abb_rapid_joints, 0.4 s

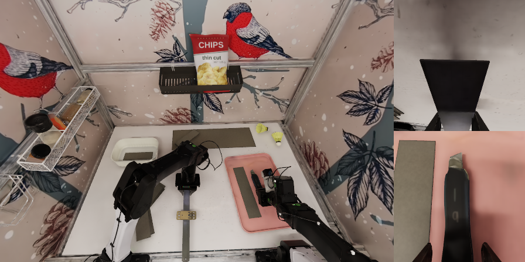R joints 2 57 17 -10 -3 -4, 260 -290 40, 63 6 -78, 11 -99 0, 47. L joints -41 123 100 -82 6 -41, 253 62 63, -26 9 -96, 1 -99 -10, 27. Camera -62 18 811, 68 -1 -73, -2 -100 -1
T_ROB_R: MoveAbsJ [2.2,57.0,17.4,-10.5,-2.8,-3.8], vmax, fine, tool0;
T_ROB_R: g_MoveTo 46.7;
T_ROB_L: MoveAbsJ [-40.8,123.0,100.1,-82.1,6.4,-40.9], vmax, fine, tool0;
T_ROB_L: g_MoveTo 27.0;

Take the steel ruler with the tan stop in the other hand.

T_ROB_R: MoveAbsJ [24.0,55.8,32.0,-35.8,-0.1,-12.2], vmax, fine, tool0;
T_ROB_R: g_MoveTo 52.8;
T_ROB_L: g_MoveTo 13.3;
